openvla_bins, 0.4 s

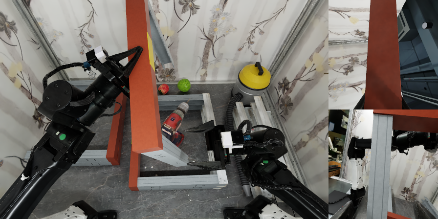R 69 98 513, -97 1 -22, -8 -95 31, 79. L -56 -122 453, 68 -73 7, -27 -34 -90, 32. Camera 876, -1 -57 -82

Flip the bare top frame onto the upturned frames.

130 125 119 143 122 133 215 108 122 123 124 56 134 0
